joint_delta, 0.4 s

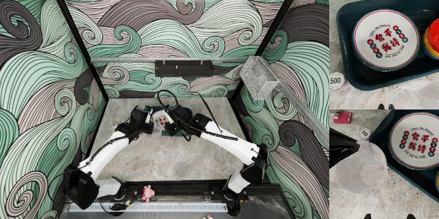R joints 52 96 96 -52 6 17, 280 32 255, 47 41 -78, 56 -82 -10, 35. L joints -27 74 62 -34 -3 -9, 326 142 205, 62 -28 -73, -33 -94 9, 7. Camera -125 53 884, 65 0 -76, 0 -100 0

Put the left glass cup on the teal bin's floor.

R501500500501508502499 L439476482486437429493
